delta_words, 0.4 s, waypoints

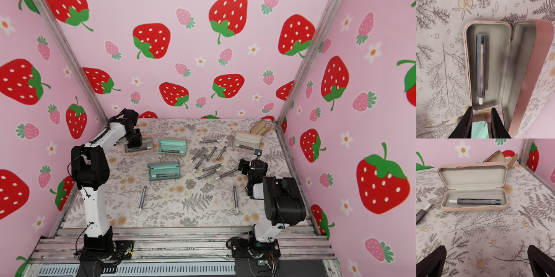R 258 826 543, 17 42 89, 98 4 -21, 96. L -364 813 640, -4 95 32, -20 -32 93, 22. Camera 893, 2 76 65, 100 -3 0

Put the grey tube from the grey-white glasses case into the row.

L left 5 down 63 away 17 tipnear 4 close 1
